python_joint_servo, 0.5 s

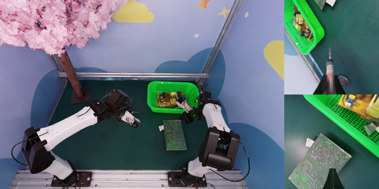R joints -16 87 66 -59 -29 -49, 307 -306 127, 26 43 -86, 61 -77 -20, 0. L joints -45 90 79 -41 -1 89, 298 7 203, 45 -41 -79, -55 56 -61, 14. Camera -125 -54 879, 63 -1 -77, 0 -100 1
right.servo_j([-0.271, 1.526, 1.155, -1.021, -0.500, -0.861])
right.gripper.move(0.000)
left.servo_j([-0.787, 1.577, 1.385, -0.719, -0.023, 1.558])
left.gripper.move(0.014)

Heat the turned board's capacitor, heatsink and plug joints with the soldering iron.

right.servo_j([-0.102, 1.701, 1.422, -0.918, -0.247, -0.381])
right.gripper.move(0.026)
left.servo_j([-0.616, 1.427, 1.311, -0.650, -0.091, 1.477])
left.gripper.move(0.000)
